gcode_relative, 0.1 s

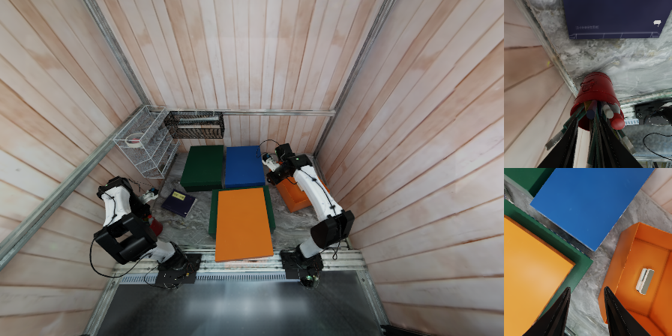R 337 -161 244, 35 29 -89, 63 -77 0, 48. L 186 496 147, -3 15 -99, -39 -91 -12, 26. Camera -118 -50 874, 64 -1 -77, -1 -100 0

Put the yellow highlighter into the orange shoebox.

T1 G91 G1 X0.0 Y0.0 Z0.0 A0.0 B0.0 C0.0 S48.4
T2 G91 G1 X-0.2 Y0.0 Z-4.0 A0.0 B0.0 C0.0 S25.5
